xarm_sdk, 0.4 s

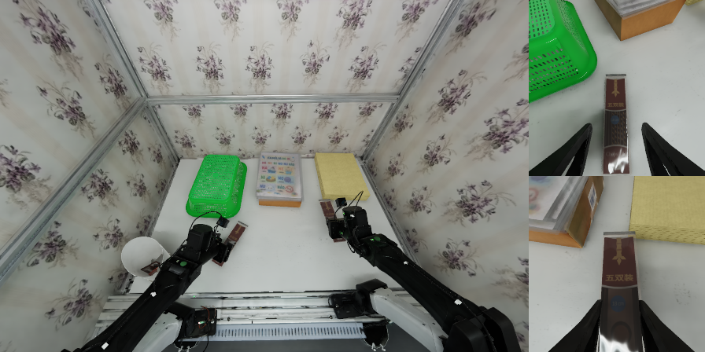R 275 -277 84, 68 -1 -73, -1 -100 0, 47. L 247 169 81, 57 -38 -72, -56 -83 0, 64. Camera -40 43 786, 65 -6 -76, -10 -99 0
right.set_servo_cartesian([275.4, -277.4, 84.4, 179.7, -43.0, -0.1])
right.set_gripper_position(435)
left.set_servo_cartesian([246.7, 169.1, 81.2, -179.7, -43.6, -34.0])
left.set_gripper_position(590)

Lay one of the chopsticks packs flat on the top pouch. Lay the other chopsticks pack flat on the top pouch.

right.set_servo_cartesian([275.4, -277.3, 84.3, 179.8, -43.1, -0.2])
right.set_gripper_position(319)
left.set_servo_cartesian([236.3, 173.9, 63.4, -179.8, -43.3, -33.5])
left.set_gripper_position(743)
